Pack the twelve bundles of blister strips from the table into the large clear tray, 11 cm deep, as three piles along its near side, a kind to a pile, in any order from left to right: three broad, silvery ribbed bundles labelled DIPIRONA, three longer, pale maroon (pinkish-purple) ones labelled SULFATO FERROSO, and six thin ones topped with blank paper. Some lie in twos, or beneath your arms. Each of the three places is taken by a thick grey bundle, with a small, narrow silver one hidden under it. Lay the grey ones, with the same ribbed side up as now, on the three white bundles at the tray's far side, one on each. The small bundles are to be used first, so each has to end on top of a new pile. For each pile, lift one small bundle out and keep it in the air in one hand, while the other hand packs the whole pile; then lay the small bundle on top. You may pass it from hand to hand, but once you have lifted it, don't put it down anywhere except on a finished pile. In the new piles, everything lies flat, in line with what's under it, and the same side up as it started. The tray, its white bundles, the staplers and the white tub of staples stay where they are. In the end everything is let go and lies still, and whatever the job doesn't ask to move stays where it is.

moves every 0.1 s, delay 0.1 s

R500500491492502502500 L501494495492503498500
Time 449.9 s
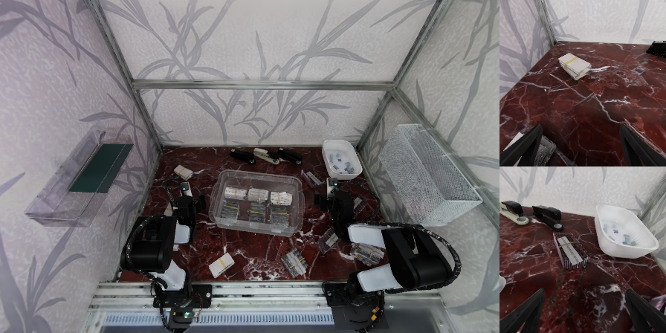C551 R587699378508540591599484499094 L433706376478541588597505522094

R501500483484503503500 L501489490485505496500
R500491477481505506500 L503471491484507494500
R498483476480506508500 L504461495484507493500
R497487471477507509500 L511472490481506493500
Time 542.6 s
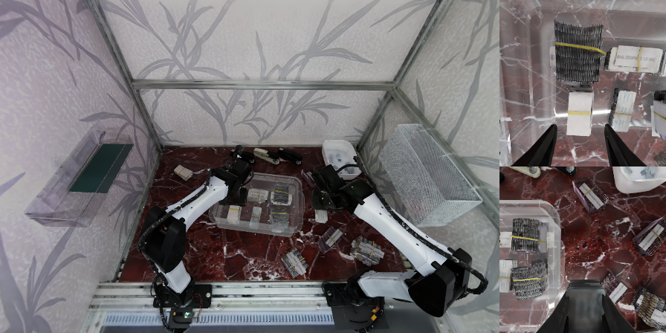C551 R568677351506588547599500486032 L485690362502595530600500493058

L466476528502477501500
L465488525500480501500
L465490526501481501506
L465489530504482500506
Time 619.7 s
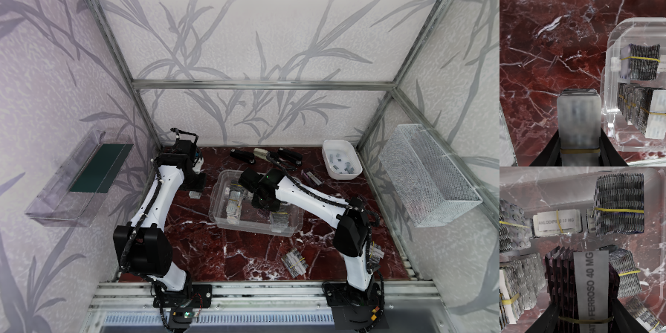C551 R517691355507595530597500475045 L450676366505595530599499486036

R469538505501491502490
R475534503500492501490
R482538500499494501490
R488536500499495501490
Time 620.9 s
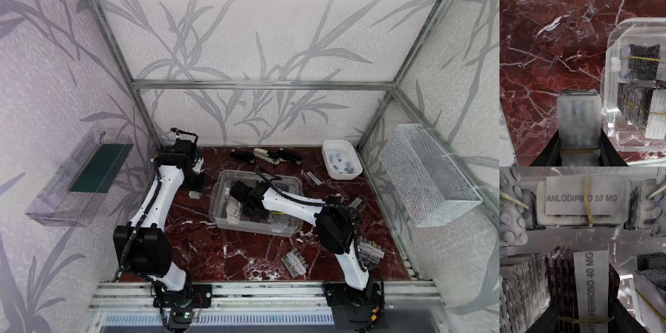C551 R508710356503595531599502483045 L450676366505595530599499486036

R500522497498498498490
R501522496498498498490
R501519496498498499490
R500516497
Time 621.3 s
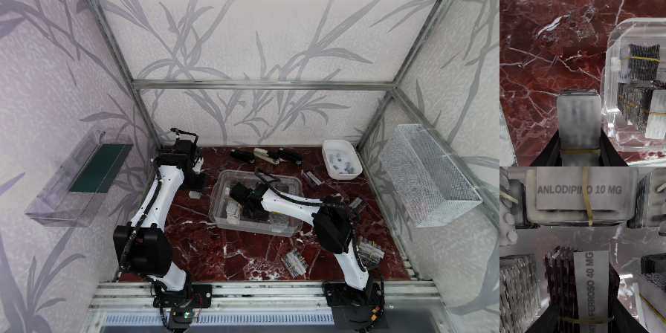C551 R508713356504595530599501483045 L450676366505595530599499486036

R500514497
R499513497
R500513497
R500512497
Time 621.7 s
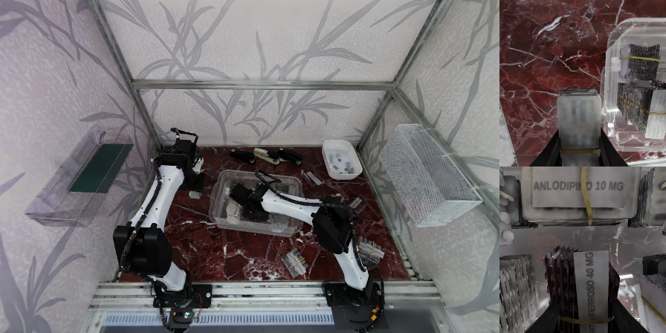C551 R508714355504595530599501484045 L450676366505595530599499486036

R500511497
R499508498
R499504499
hold
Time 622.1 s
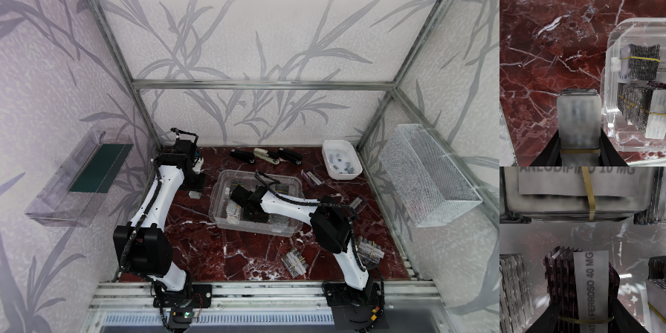C551 R508717355504596529599500485045 L450676366505595530599499486036

hold
hold
hold
R501499500500500499522
R501499500500500499522
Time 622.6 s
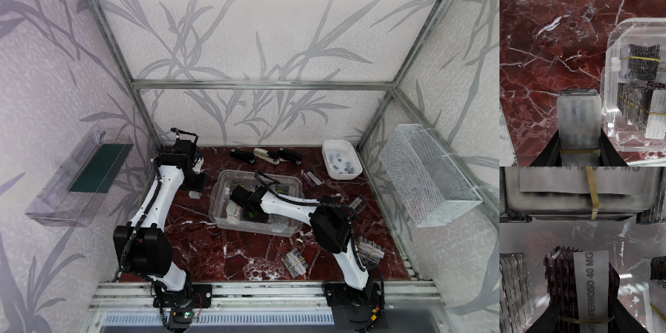C551 R508717355504596529599500485046 L450676366505595530599499486036

R501499500500500499520
hold
hold
hold
R503484498499500498500
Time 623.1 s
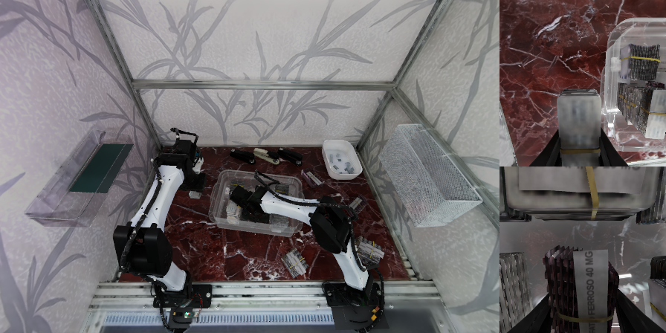C551 R508717355504596528599500485066 L450676366505595530599499486036

R506470497498500497500
R506456500499498498500
R509451503500496499500
R519450512500492500500
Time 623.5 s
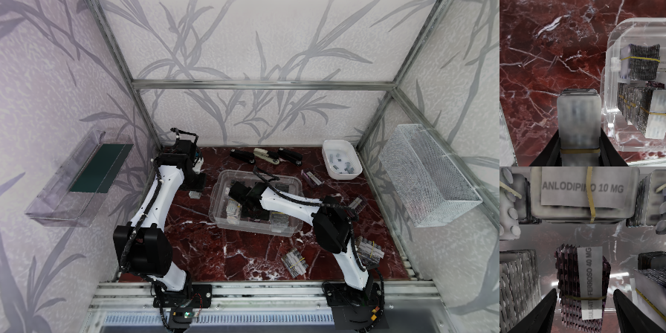C551 R508710355506596527599498487066 L450676366505595530599499486036

R527447521501488501500
R534450530502487503500
R535455533502487503500
R532462529502486503500
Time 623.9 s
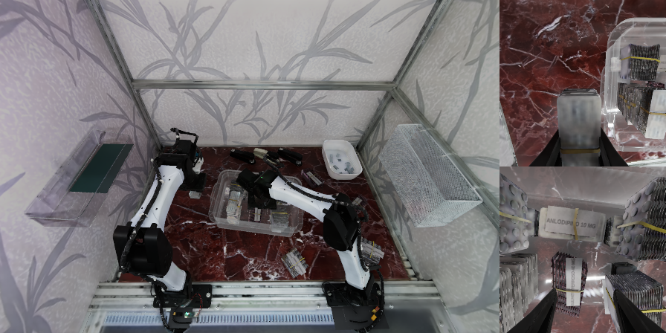C551 R515699361505596528600496496066 L450676366505595530599499486036

R521472519501488503500
R521475518501488503500
R523474521502488504500
R529471526503488505500
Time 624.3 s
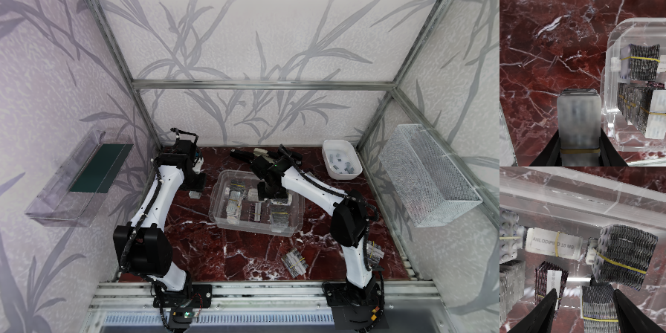C551 R524696369503596526600495506066 L450676366505595530599499486036

R523471523504491505500
R522471523504490506509
R522472523504489506509
R527472526504488506505
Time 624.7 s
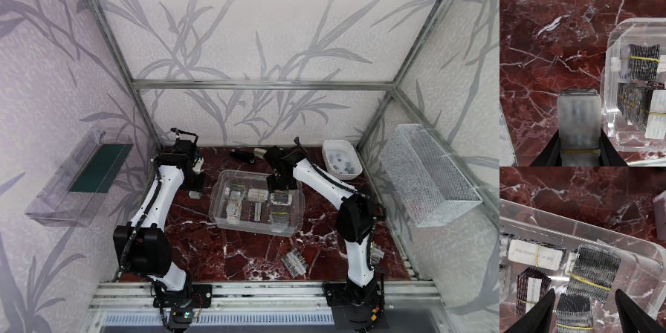C551 R534693376501597526599496514072 L450676366505595530599499486036

R523474522504491505500
R523474522504490505500
R523475522504488505500
R527477524503487505500
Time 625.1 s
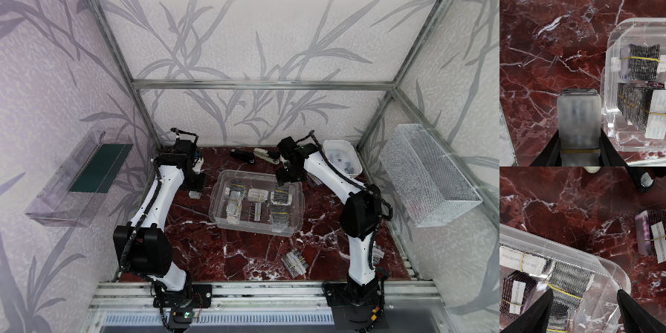C551 R543689384497596526598497521074 L450676366505595530599499486036

R524482520503490504500
R525489521502490503500
R524497521501488503500
R527499525501487503500
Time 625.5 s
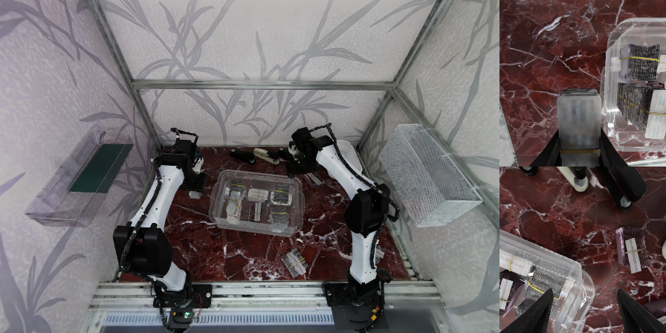C551 R552685391493596529596498529074 L450676366505595530599499486036

R523500521501490503500
R524503521501489503500
R523507521501488503500
R526511525502487503500
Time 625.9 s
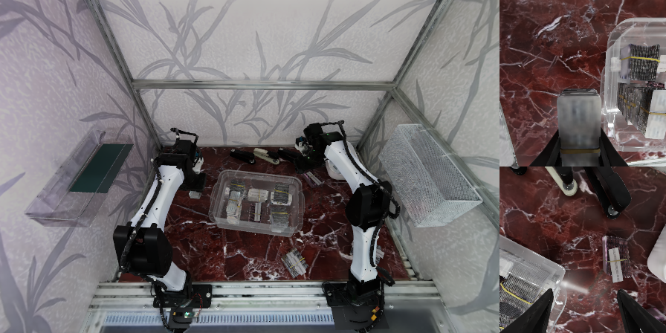C551 R562686397490596528593499537074 L450676366505595530599499486036

R522510521502490502500
R521514520502490502500
R517516521503490502500
R517518523504490503500
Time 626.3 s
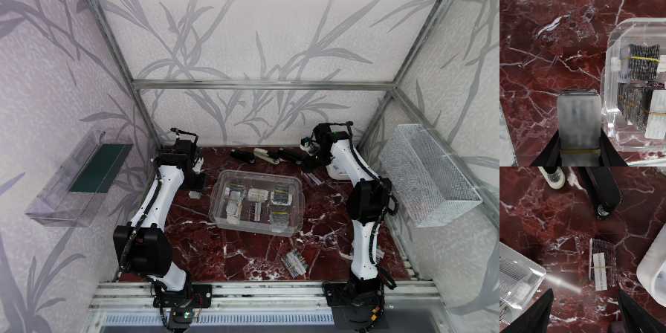C551 R571692402489596525589499545074 L450676366505595530599499486036

R516519522504491503500
R511509518505494503500
R506507514505496503500
R501507511504497503500
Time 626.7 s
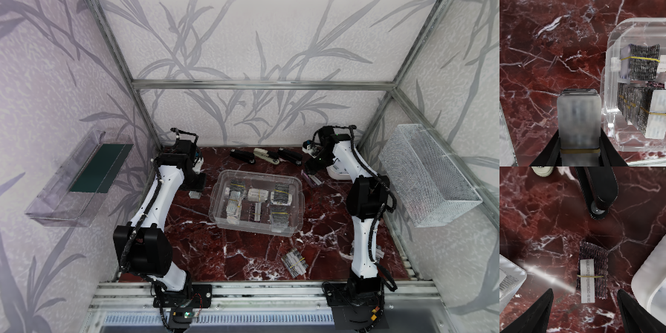C551 R577699406488596524586498551074 L450676366505595530599499486036

R501511508502498504500
R503514505501499503500
R504516504500499503500
R504514504500500503500
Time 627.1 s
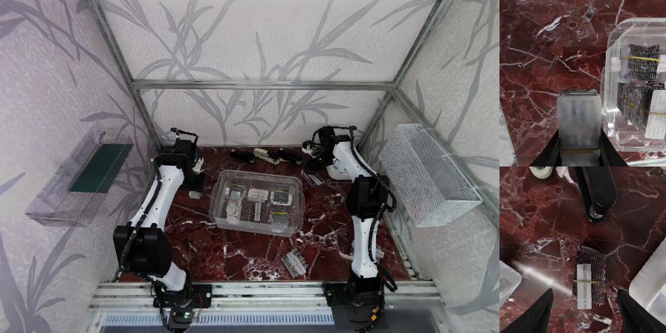C551 R577701407487596525585498553074 L450676366505595530599499486036

R504512505501500503500
R503512505500500503500
R503512504500500503500
R502509504501500503500
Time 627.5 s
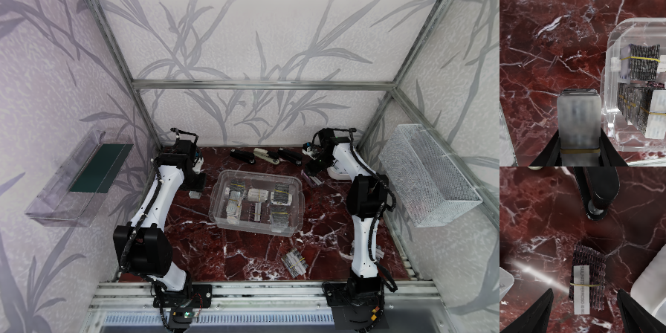C551 R578704408488596524585498553074 L450676366505595530599499486036

R501505504501500504500
R501503504501500504500
R501502503501500504500
R501501504502500503500
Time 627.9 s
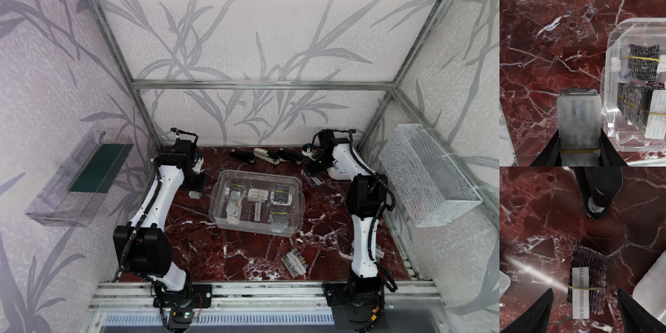C551 R579705408487596523585498553074 L450676366505595530599499486036

R500501503502500503500
R500502502
hold
R500498502
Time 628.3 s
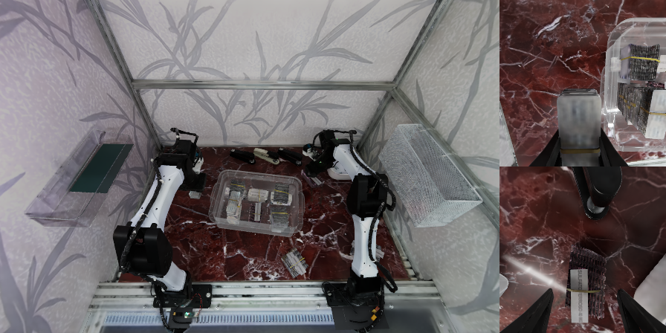C551 R579706408486596524585500553074 L450676366505595530599499486036

R500496501
R500497500
R500497500
R500497500
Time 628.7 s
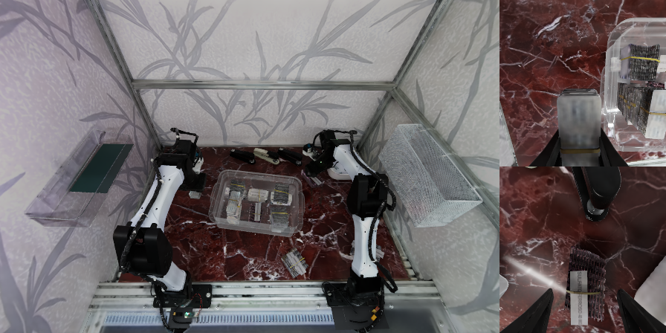C551 R579707409485596524585500553074 L450676366505595530599499486036

R500497500
R500497500
R500497500
R500497500
R500497500
R500497500
R500497500
R500497500
R500497500
R500497500
R500497500
R500498500
R500497500
R500497501
R500506504501503500500
R500513508502505500500
R500518510503506500500
R501523506502505500500
R501524502500503500500
R501522501
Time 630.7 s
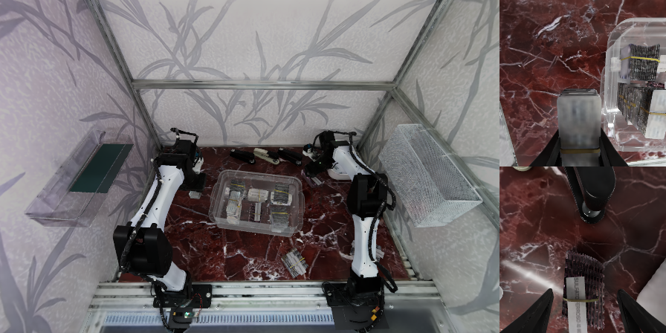C551 R579709410485595526586500550074 L450676366505595530599499486036

R500518502
R500519500499501500500
R500519499
R500520499
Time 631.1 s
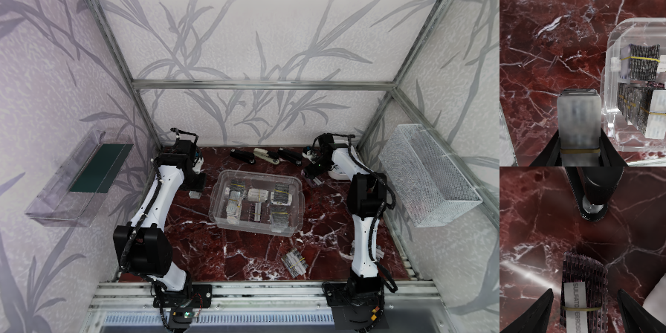C551 R579712410485595527586500550074 L450676366505595530599499486036

R500520498
R500518498
R500515500
R500514500
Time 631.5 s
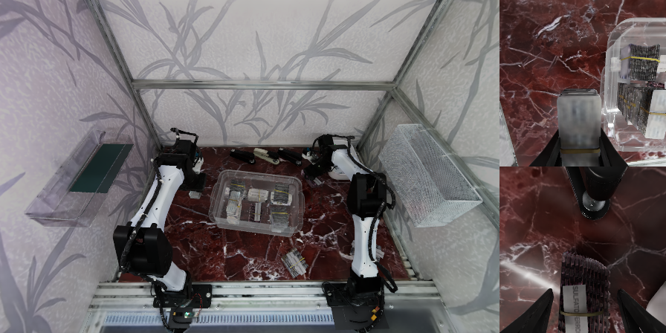C551 R579713410485595527586500550074 L450676366505595530599499486036

R500514499
R500513498
R500511498
R500509499
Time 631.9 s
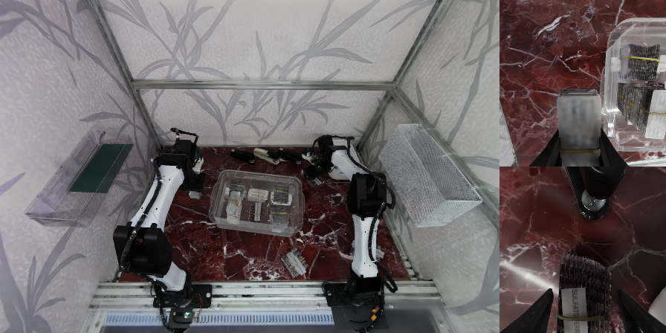C551 R579715410485595527587499550074 L450676366505595530599499486036

R500508499
R500507499
R500505498
R500502499
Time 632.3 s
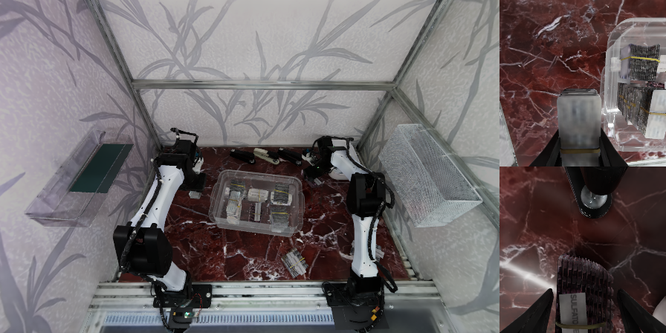C551 R579716410485595526587500549074 L450676366505595530599499486036

hold
hold
hold
R501499500499500499460
R500499500499500499460
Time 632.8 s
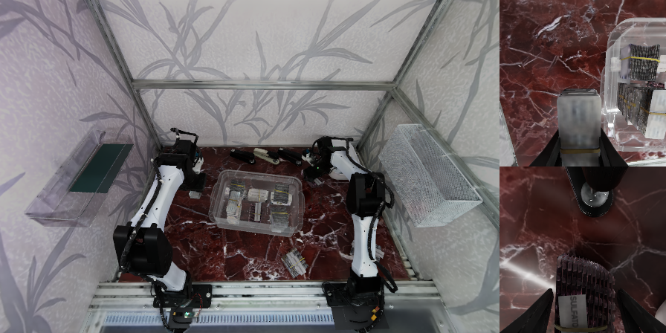C551 R579717410485595526587500549065 L450676366505595530599499486036

R500499500499500499460
R501499500500500500460
R501499500500500500460
R500499500500500500460
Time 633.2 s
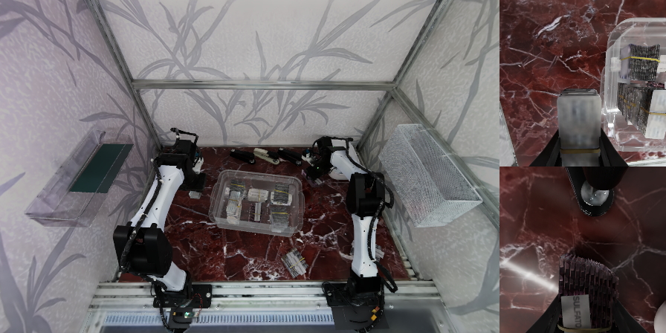C551 R579717410485596525587500549044 L450676366505595530599499486036

R500491498499500500490
R501482496498500500490
R500473498499500500490
R499467502502500500490
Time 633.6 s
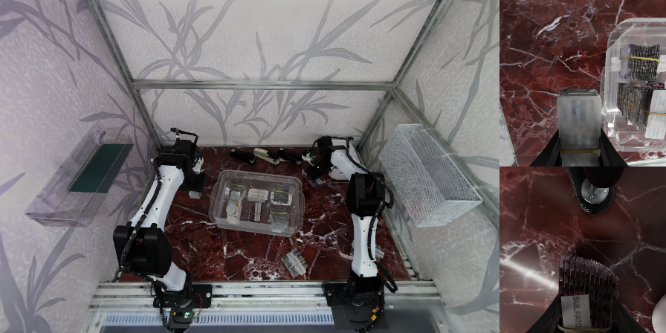C551 R579715409486596524587501549044 L450676366505595530599499486036

R499475502
R500484500
R500488499
R499488501
